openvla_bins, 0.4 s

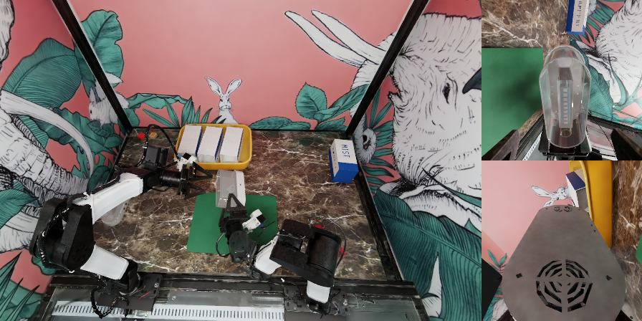R -40 142 789, -20 -78 59, -33 62 71, 61. L -126 82 803, 93 18 31, 35 -62 -70, 94. Camera 878, 0 -60 -80

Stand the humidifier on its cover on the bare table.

128 128 128 128 128 128 53 149 132 134 129 127 127 255
